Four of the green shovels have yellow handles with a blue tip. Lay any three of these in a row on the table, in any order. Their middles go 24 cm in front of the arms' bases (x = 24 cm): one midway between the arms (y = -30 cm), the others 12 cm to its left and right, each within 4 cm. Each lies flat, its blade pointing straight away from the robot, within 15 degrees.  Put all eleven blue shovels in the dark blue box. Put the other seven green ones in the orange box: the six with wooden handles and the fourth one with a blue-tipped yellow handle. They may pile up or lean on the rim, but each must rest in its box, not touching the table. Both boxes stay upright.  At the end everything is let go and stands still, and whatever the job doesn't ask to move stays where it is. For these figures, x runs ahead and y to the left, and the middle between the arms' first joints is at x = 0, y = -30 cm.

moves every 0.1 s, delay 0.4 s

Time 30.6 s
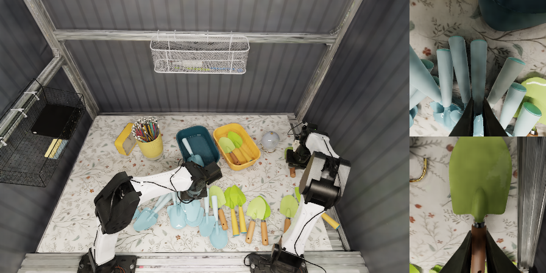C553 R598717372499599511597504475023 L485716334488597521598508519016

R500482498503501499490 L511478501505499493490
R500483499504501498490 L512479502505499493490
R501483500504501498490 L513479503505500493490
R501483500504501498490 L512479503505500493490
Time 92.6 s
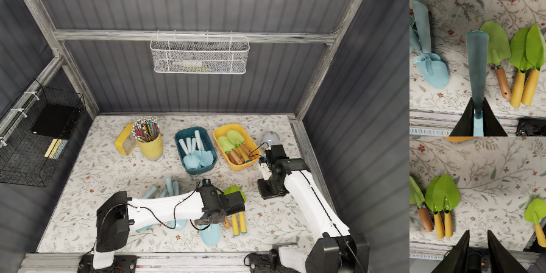C553 R556698330496599515599501517033 L502705312497597525599500513016

R429510481503496503500 L504490569496491481490
R428511480502495503500 L505496569496493482490
R437512483501496501500 L506501570498495483490
R446512485501496500500 L506501572500497483490
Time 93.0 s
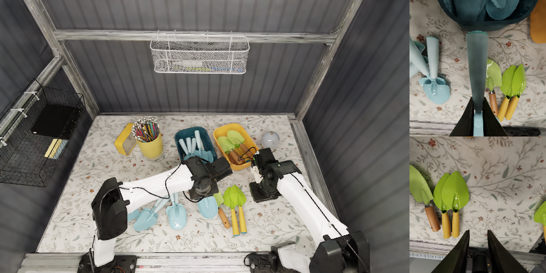C553 R546700327495599515598502521033 L498699335505597523595488529016

R462506492502498500500 L507498573503499482490
R472500496502498501500 L507496575505500481490
R483497503 L506510574504501483490
R490496505 L506524572503502486490
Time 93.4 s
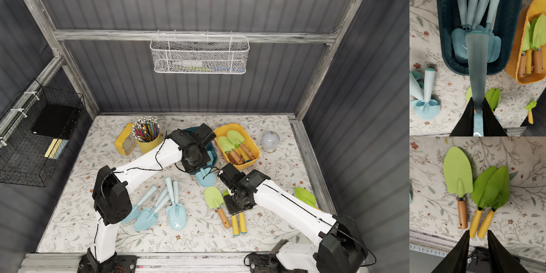C553 R524704318492599512594503535033 L494693360518595526587472541016

R494497505 L508548550498503492490
R494496505 L510563529493503496490
R495497505 L512560509491503499490
R495497505 L514548504493503499490
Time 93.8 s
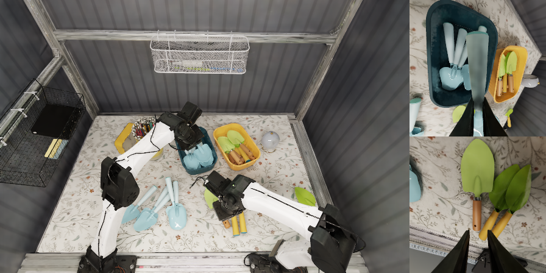C553 R516706314492599511592503539033 L490689386530589534579457544016

R496497504 L514532501496503498490
R497498503 L514523501497503497490
R499499502 L514518501498503496490
L514517501498503496490
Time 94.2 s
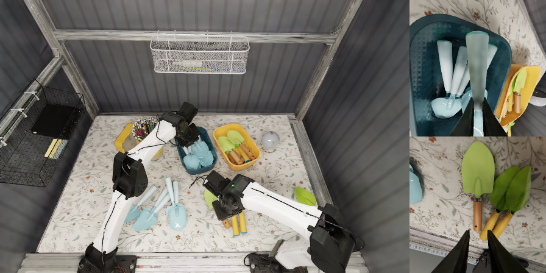C553 R516706315492599512592503538033 L488704396529591530577459548016

L513517500498503497490
L514517499498503497490
L513517500498503497490
L513517500498503497490
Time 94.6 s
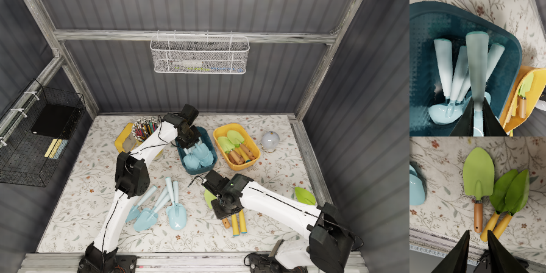C553 R515705316492599513592503538033 L488708396528592528578461549016

L512515500498503497490
L510508499499502497490
L508500500
L505495500
L502496500
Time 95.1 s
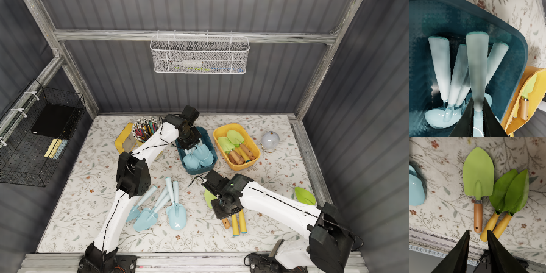C553 R515705316492599513592503538033 L489711396529592526578461549016

L500497500
L499498500
L498498500
L498498500
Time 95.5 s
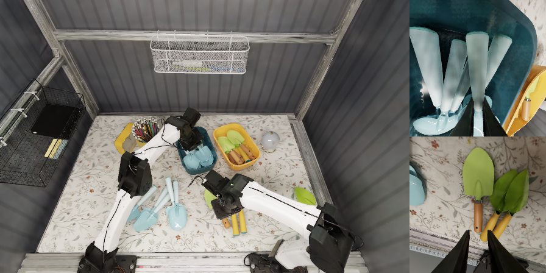C553 R515705316492599513592503538033 L491713396532591525578460548016

L498498500
L499498500
L499498500
L498498500
L499498500
L499498500
R494509505502500502500 L499498500
R488518511504500504500 L499498500
R489531511503500504500 L499498500
R492540510 L499498500
R495536507501499501500 L499498500
R497529506501500500500 L499498500
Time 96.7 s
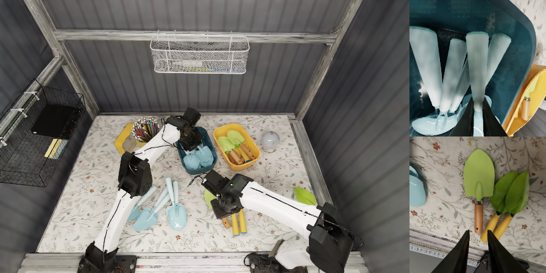C553 R514706317490599514592503538033 L491713396532591525578460548016

R498520505 L499498500
R500517503501500500500 L499498500
R503514501500500499500 L500498500
R505512499499500498500 L500498500
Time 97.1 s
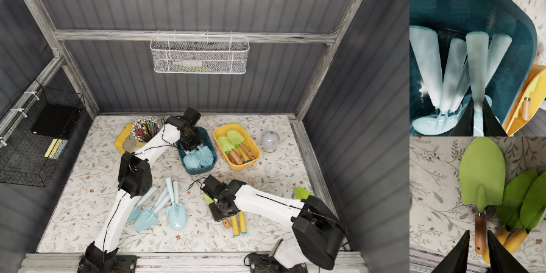C553 R513717318491599514592503538033 L491713396532591525578460548016

R505508499 L500498500
R505505500
R504504500
R505504500
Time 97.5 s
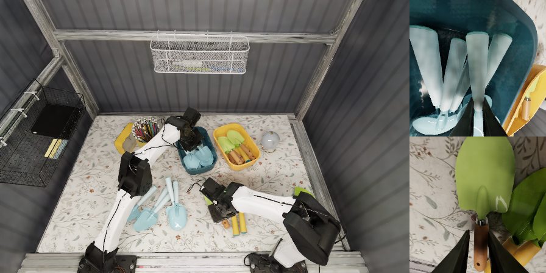C553 R512722318490599514592503538033 L491713396532591525578460548016

R504504499
R505504499
R504504499
R503502499
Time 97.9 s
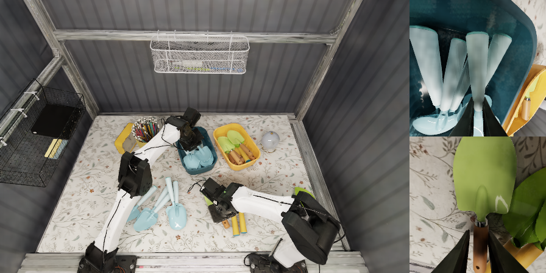C553 R512723318491599514592503538033 L491713396532591525578460548016

hold
hold
hold
hold
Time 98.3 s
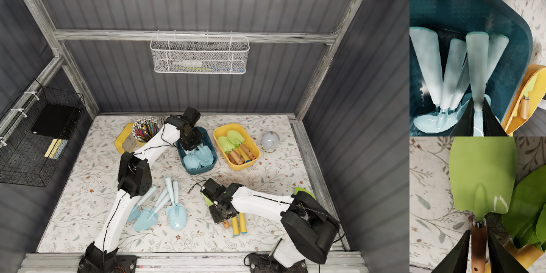C553 R513724318492599514592503538033 L491712396532591526578459548016

hold
R500500500500500500467 L500501500500500500514
R500500500500500500467 L500500501500500500511
R500500500500500500478 L500500501500500500509
R500500500500500500478
R500500500500500500478
hold
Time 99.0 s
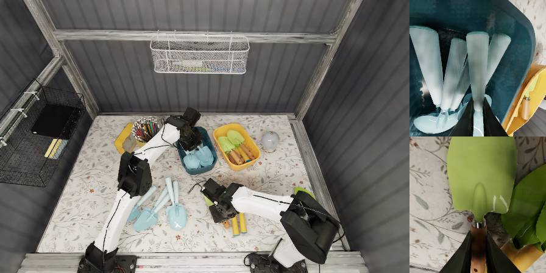C553 R514724318492599514592502538023 L491713396532591525578460548021

L496487499502499500500
L491475498504498500500
R505493496498500498490 L483454488506498502500
R510485491496500496490 L478438480509497504500
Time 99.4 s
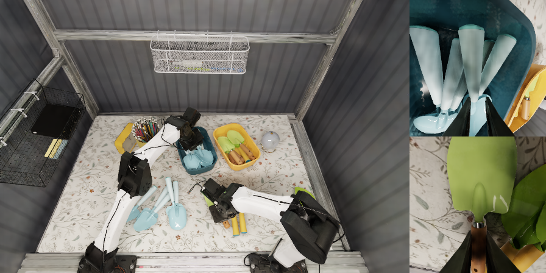C553 R514724318492599514592502538023 L491713396532591525578460548026

R511468490496498496490 L476448460507499509500
R511451490496497497490 L474467443503500513500
R505434507500495502490 L478492428499504517500
R503427521502494505490 L482506423497507519500
R507440543502496504490 L481511423497509520500
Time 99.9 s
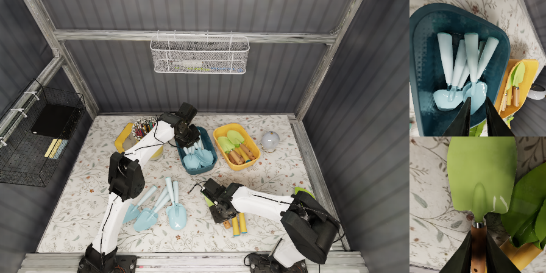C553 R515723317494599512592501538023 L487698391531590531577457547026

R510457556501496503490 L477508424498510521500
R515478564499498500490 L475505425500511521500
R517492565496498499490 L474503424501511520500
R517496564495497499490 L478509428502512519500
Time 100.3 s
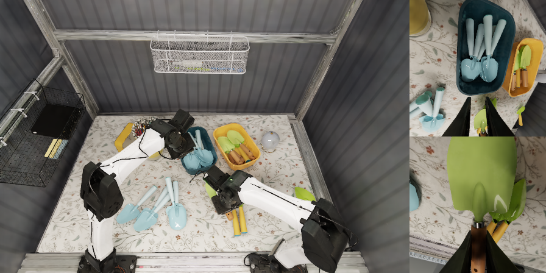C553 R516704323491599515592502540023 L481689368521593530585467542026

R516495565495497499490 L481516432502513518500
R514493565496496500490 L485533456499509516500
R514494565497495501490 L487547478497505515500
R515497565498495501490 L487547494496501513500
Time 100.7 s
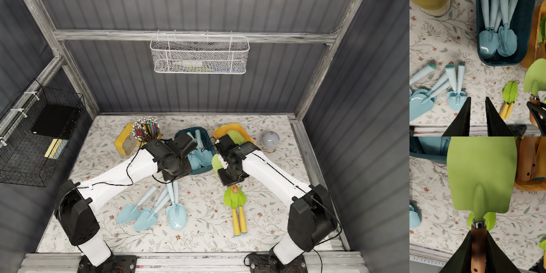C553 R522698346493599516593501536023 L476688342511595529594480529026

R515499566499494502490 L487542500495499512500
R510514550496495501490 L490530501497499509500
R505529533493495501490 L491520502498499507500
R500534510490496500490 L491516501499499506500
